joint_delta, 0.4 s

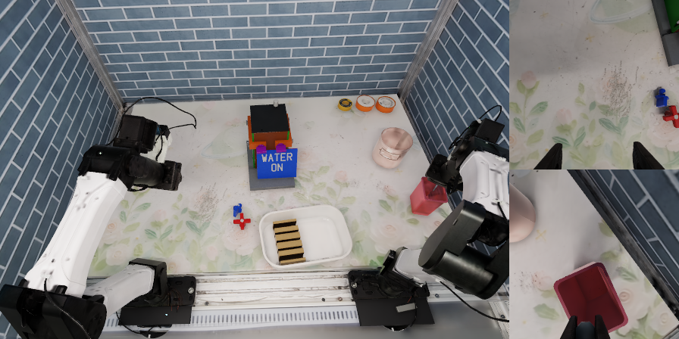R joints -34 72 56 -50 1 0, 238 -476 149, 33 -25 -91, -58 -81 1, 13. L joints -10 59 63 -65 0 0, 237 263 215, 46 -9 -89, -18 -98 1, 60. Camera -179 35 836, 57 0 -82, -3 -100 -2

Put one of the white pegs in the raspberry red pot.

R500492485507494498487
